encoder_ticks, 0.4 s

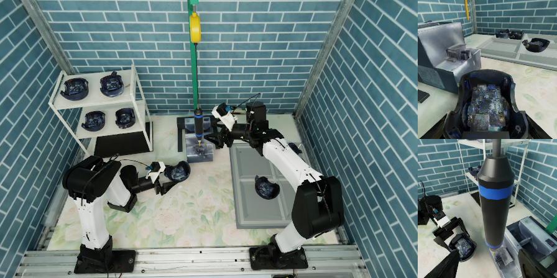R joints 15 89 71 -12 -50 -22, 379 -70 287, 34 88 -32, 93 -37 -3, 70. L joints -15 116 23 80 49 12, 316 89 73, 42 -89 -16, -91 -42 -2, 76. Camera -148 -47 896, 62 -2 -78, -2 -100 1
2223,3056,2858,1912,1484,1796,70,1881,3373,2310,2953,2609,2186,76

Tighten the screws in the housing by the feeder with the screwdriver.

2271,3115,2914,1987,1530,1851,70,1810,3422,2415,2841,2675,2215,64
